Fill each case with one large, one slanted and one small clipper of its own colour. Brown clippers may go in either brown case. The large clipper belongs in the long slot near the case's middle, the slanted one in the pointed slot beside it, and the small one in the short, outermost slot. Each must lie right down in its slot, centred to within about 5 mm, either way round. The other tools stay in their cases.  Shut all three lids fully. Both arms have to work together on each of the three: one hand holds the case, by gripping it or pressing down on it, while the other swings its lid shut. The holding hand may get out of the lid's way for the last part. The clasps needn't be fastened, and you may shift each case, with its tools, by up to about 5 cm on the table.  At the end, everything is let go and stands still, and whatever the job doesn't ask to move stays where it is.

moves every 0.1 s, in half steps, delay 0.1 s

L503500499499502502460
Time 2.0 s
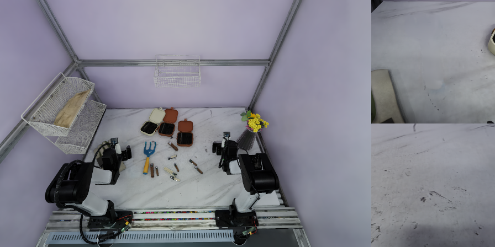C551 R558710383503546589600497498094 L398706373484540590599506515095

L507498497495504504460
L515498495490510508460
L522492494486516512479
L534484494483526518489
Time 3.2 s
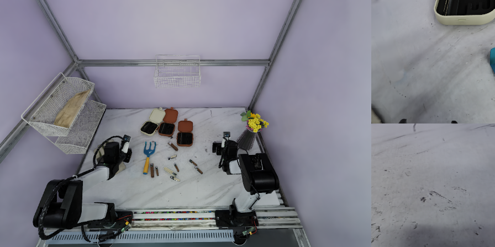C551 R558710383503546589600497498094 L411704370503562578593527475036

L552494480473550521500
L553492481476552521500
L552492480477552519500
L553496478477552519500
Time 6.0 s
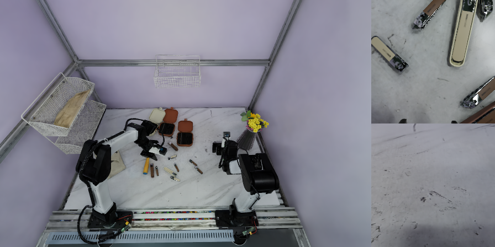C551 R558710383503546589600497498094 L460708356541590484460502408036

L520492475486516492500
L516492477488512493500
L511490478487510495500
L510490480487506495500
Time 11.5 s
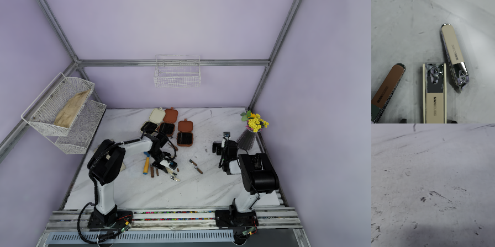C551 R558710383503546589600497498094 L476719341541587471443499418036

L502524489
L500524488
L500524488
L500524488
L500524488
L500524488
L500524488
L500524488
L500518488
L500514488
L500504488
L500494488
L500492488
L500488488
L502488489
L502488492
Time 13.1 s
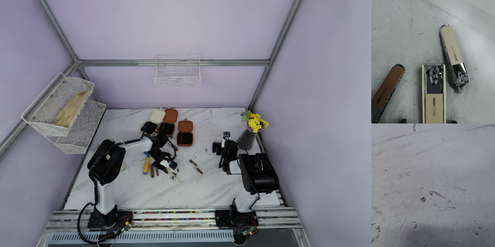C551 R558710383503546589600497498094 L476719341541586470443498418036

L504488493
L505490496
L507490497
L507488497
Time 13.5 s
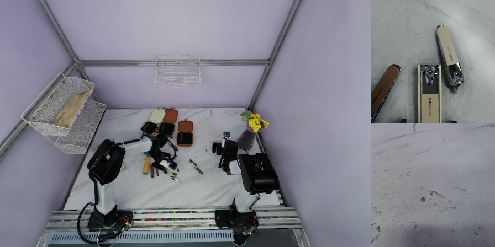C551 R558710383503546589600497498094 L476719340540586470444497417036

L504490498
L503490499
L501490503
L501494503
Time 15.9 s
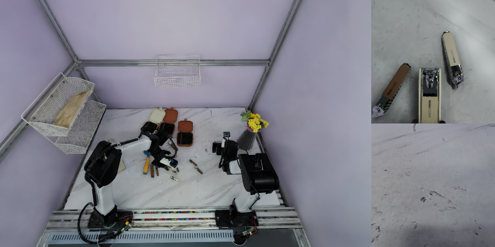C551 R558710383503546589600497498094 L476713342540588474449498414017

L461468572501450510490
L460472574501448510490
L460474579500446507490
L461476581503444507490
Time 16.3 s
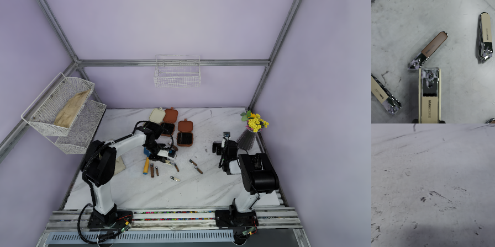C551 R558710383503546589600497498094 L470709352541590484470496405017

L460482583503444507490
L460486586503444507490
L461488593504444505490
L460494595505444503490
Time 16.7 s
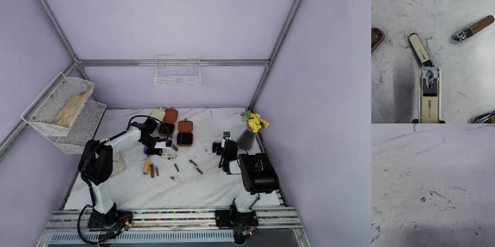C551 R558710383503546589600497498094 L463706363540592495497495400017

L459504596503442502490
L459512596502442504490
L459514599503442502490
L460510602504442500490
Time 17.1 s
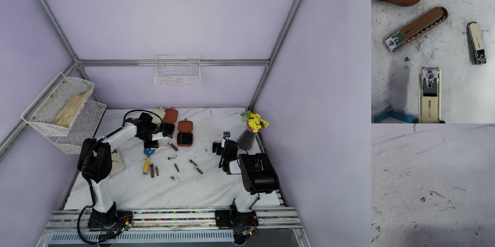C551 R558710383503546589600497498094 L456705375538592507525497403017

L457508603507442500490
L456506604507442500490
L455510606508442498490
L454510608508442498490
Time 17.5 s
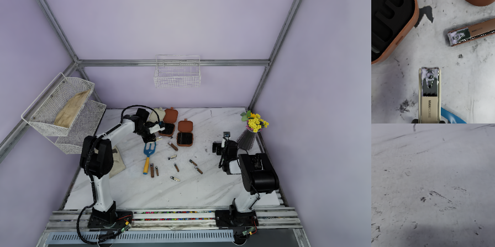C551 R558710383503546589600497498094 L450705387534592518550498414017

L452514607509442496490
L451516608510442495490
L452518604511444493490
L455516599511448493490
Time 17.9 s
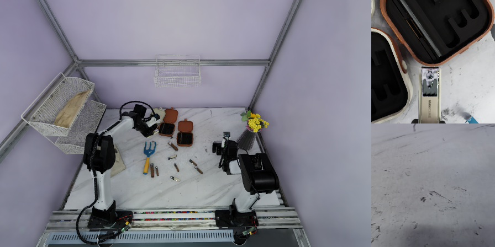C551 R558710383503546589600497498094 L443706399529592528572499430017

L464514583510458495490
L468512577512464496490
L472512567511470497490
L472514562511474497490
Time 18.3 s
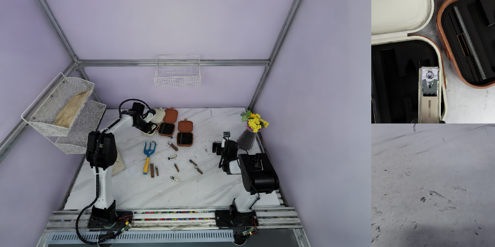C551 R558710383503546589600497498094 L438707408525591535584498446017

L473514556511478497490
L476514551510482499490
L477512549510484499490
L480512549510486499490
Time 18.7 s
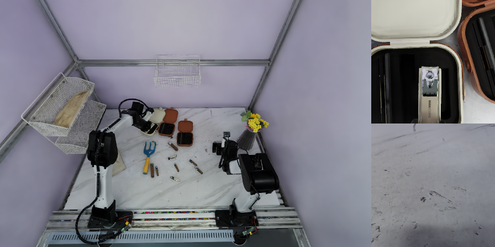C551 R558710383503546589600497498094 L436709412522590537588497453017

L479512546510488499490
L478514540510490499490
L479516539509492501490
L481514535509494501490
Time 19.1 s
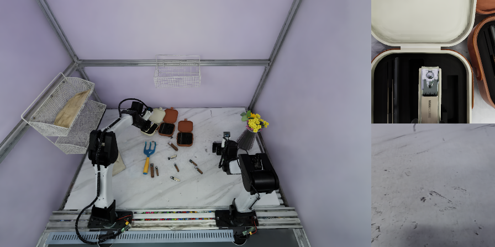C551 R558710383503546589600497498094 L434709414522589539590497457017

L485516533509494501490
L486514531509496501490
L487514530509496501490
L487514530508496502490
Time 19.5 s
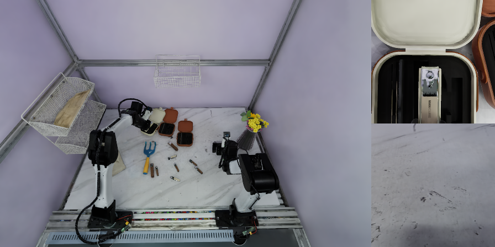C551 R558710383503546589600497498094 L434709414522589540591497458017

L486514527506496501490
L488514523506496501490
L492506516
L497494512
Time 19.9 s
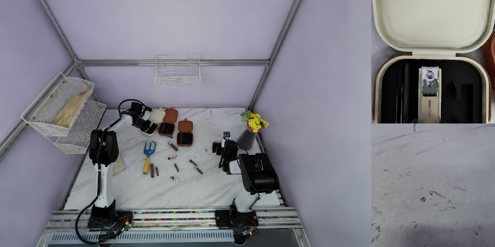C551 R558710383503546589600497498094 L432712417521589541591498459017

L502492508
L502494501
L503496499
L503496499
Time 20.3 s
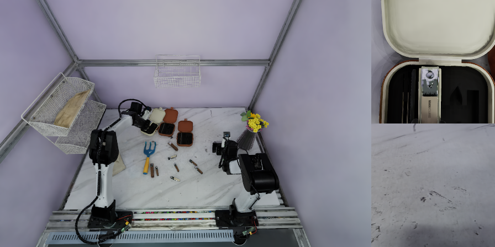C551 R558710383503546589600497498094 L432712418520588543591499459017

L501496498
L503496499
L503496499
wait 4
R500496500500500500460 L499500495
R500494500500500500460 L500502493497502501490
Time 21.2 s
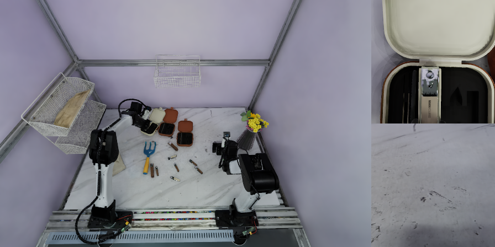C551 R558710383503546589600497498085 L432711418520588544591499459017

R496484500498498499460 L500504488499504502490
R491474499498498499476 L499508486
R475460499496492500485 L499510486500506500490
R461450500494488499500 L499510486
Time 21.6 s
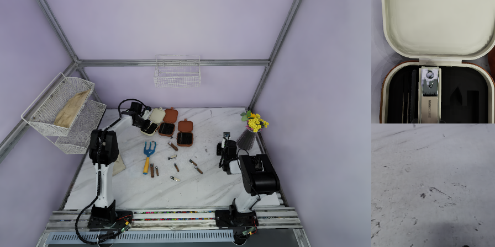C551 R557709382503548588600496498033 L432712418520588543591499459017

R435456496485478498500 L502502489
R419470487475472495500 L503494495
R439490485477478496500 L501494494
R436502478474476494500 L501494494
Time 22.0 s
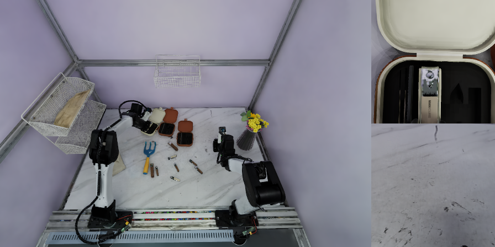C551 R548701383496550586600496508031 L432714417520588542591499459017

R430508472470474491500 L501494494
R429500478475474492500 L502492492
R421494481475470492500 L501492494
R422498479473470491500 L500492496
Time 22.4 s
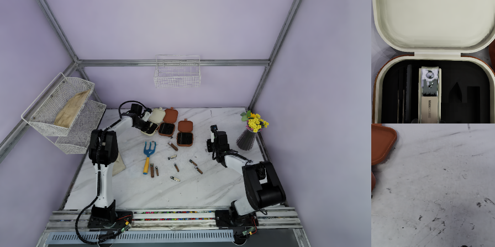C551 R538701381487561578598495520031 L432714417521588543591499458017

R429502478475472492500 L500492500
R424512475471470490500 L500494500
R422522470468470488500 L497496501
R428520473469472489500
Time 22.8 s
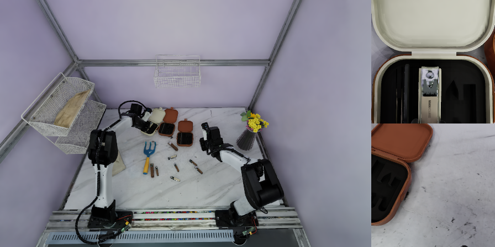C551 R526699381479569570594494534031 L432713416522588543590499457017

R424516471472472488500
R424516471470470487500
R429516471472472488500
R426518472470472487500
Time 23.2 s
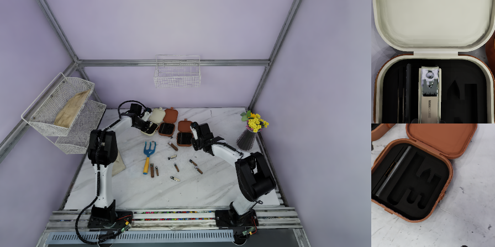C551 R513699379474577558588494547031 L432713416522588543590499457017

R426520467469472486500
R430520470472472485500
R436522466473474486500
R451522466475478487500
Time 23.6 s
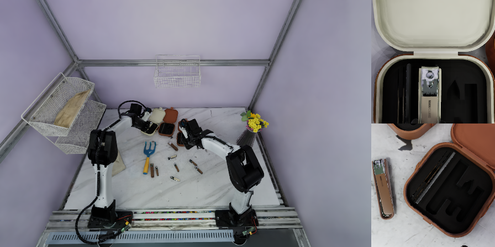C551 R500700378471584546581496559031 L432713416522588543590499457017

R457520470477480488500
R464518471478484489500
R478514475484488492500
R482514475485488493500
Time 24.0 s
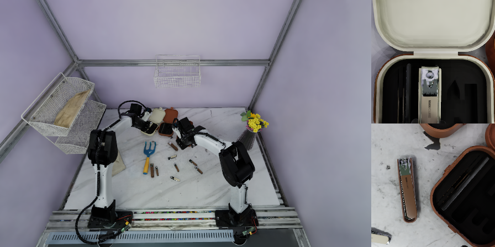C551 R493702377471589537576497565031 L432713416522588543590499457017

R485512479486490492500
R480510483488490493500
R478510482489488496500
R480512479489490496500
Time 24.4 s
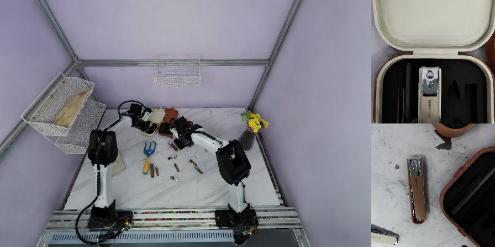C551 R490702376472590533574498568031 L432713416522588543590499457017

R486512480489490496500
R487510483491492495500
R487508483491492495500
R490508485491492495500
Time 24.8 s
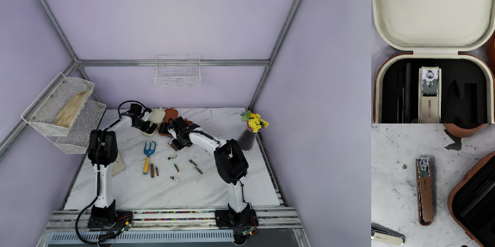C551 R488703375473591530572499569031 L432713416522588543590499457017

R492508486492494498500
R497508486492494498500
R497508486492496498500
R498508487495496497500
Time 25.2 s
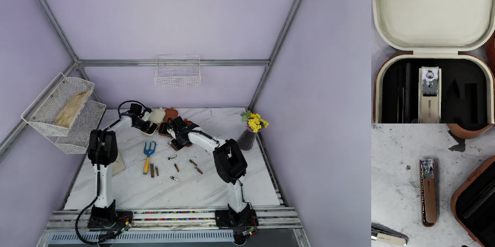C551 R487703375473592529571499570031 L432713416522588543590499457017

R498508487495496497500
R497506489495496497500
R498504492
R499502495
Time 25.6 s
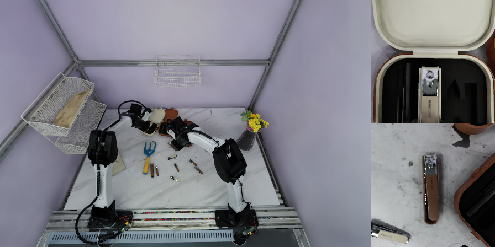C551 R487704374474593527571500571031 L432713416522588543590499457017

hold
hold
hold
hold
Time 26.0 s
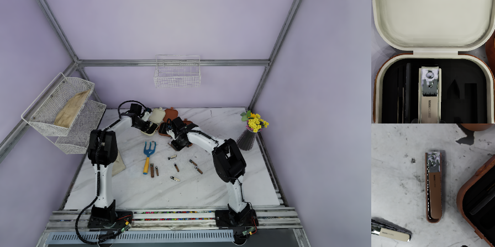C551 R487704373474593526570500571031 L432713416522588543590499457017

R494502506
R489506510
R477518519 L500502500
R468530525502502501500 L500504500
R463540531 L500506500497498501490
R464540532 L500508500
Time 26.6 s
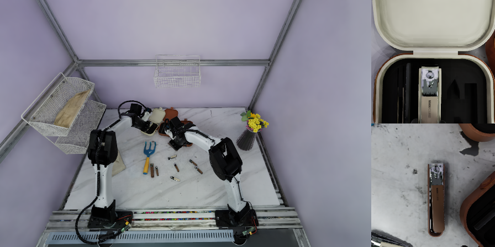C551 R484707375474593525569500572031 L432713416522588543590499457017

R473526530502504504500 L500510500
R480522525504506505500 L501512503
R484520523504506505500 L501514503
R486518520504506505500 L499514502
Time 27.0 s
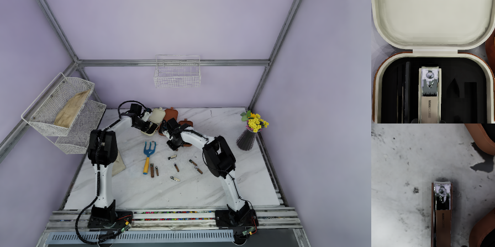C551 R480713378474593524569500573031 L432713416522588542590499457017

R488520516502506504500 L499516502
R490520513502506504500 L499518502
R493514512504506505500 L499518502497500501490
R494514510504506505500 L499518502
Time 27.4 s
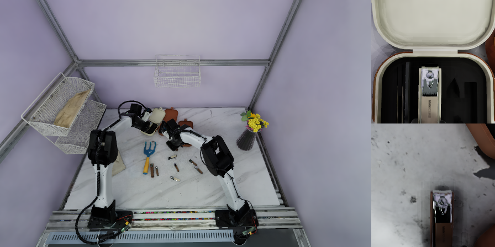C551 R479716379474593525569500572031 L432713416522588542590499457017

R498518508503506502500 L499520502
R501524503 L499520502
R503530499 L499518502
R504532500 L500518500
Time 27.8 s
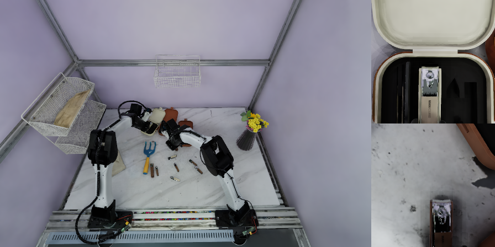C551 R478716380472592527569500572031 L432713416522588542590499457017

R504530500 L499518502
R506524501 L499518502
R505520499 L502518501
R507518500 L500512500
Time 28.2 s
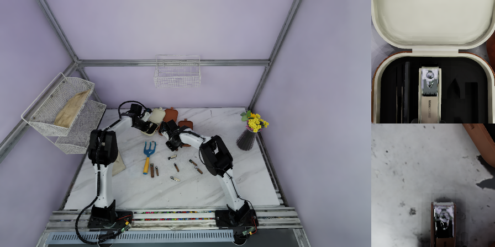C551 R478717380472592526569500572031 L432714416522588542590498457017

R507518500 L502506501
R505516499
R504514500
R504510500
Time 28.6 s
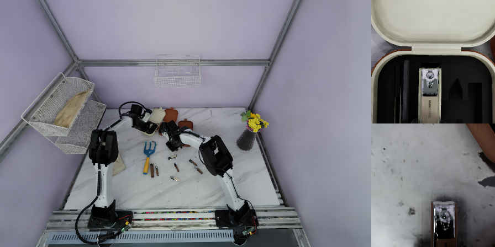C551 R478719380472592526570501572031 L432716416521589541590498457017

R503508502
R504508498
R504508498
R505508496
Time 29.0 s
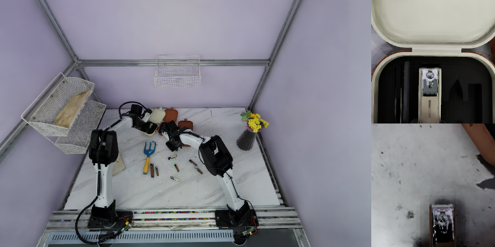C551 R478719381472592527571501571031 L432715416521588541590498457017

R505508496
R505502496 L500500500500500500514
R505498496 L500500500500500500507
R505492496 L500498500500500500505
R505486496
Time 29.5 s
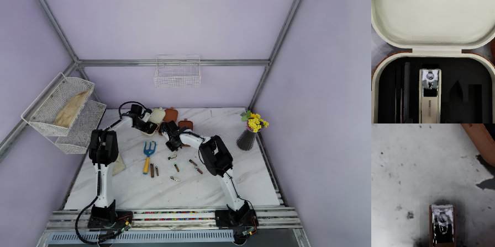C551 R478719381472592527571501571031 L432715416521588542590498457025

R505486496 L501492498
R505486496 L499484497
R505488496 L500468493
R505486496 L497456486
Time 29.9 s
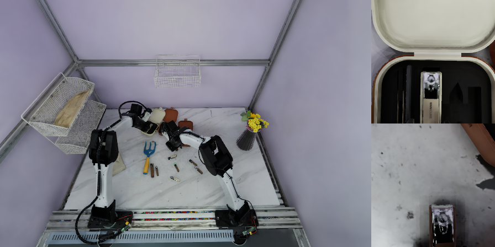C551 R478719381472592527571501571031 L432714417522588543590499457023

R504488498 L494446466
R500488500 L493436454
R498488503 L493436456
R497488505 L492442451
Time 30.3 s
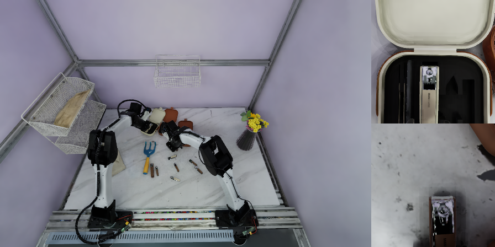C551 R479719379474593525571501571031 L432710415521588542590498457023

R493488508 L490460447
R493488508 L489478440
R493488508 L490480450
R493488508 L491478460
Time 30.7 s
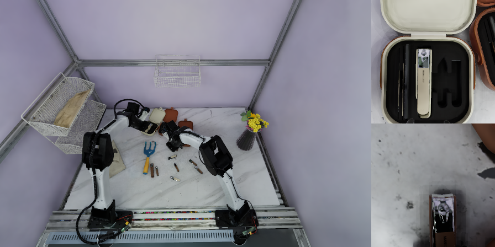C551 R479719379474593525571501571031 L431705409522588541590498457023

R494488506 L492478467
R494490506 L492480467
R496490507 L492480470
R496490507 L492480474503498499500
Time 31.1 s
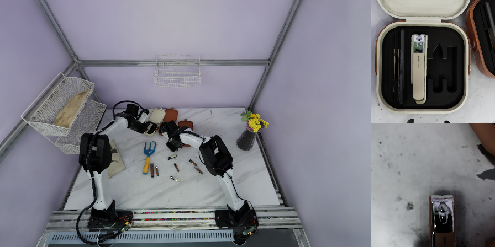C551 R479718379474593525571501571031 L431705405521589540590498457023

R497492505 L493480477
R497492505 L492480479
R498494503 L492480481
R499494502 L494480487
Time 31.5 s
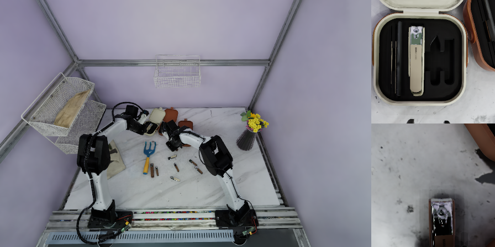C551 R478718380474593526571500571031 L430706403521589540590498457023

R500494500 L493480489
R500496500 L493480489
R500496500 L493482491
L496488495
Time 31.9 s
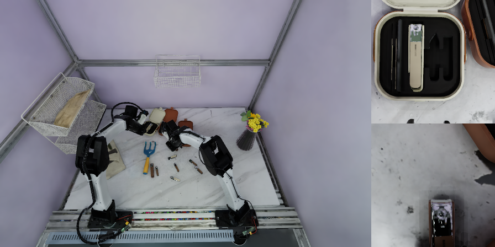C551 R478718380473593526571500571031 L430704402521589541590498457023

L498498496
L498506496
L499506497
L499506497
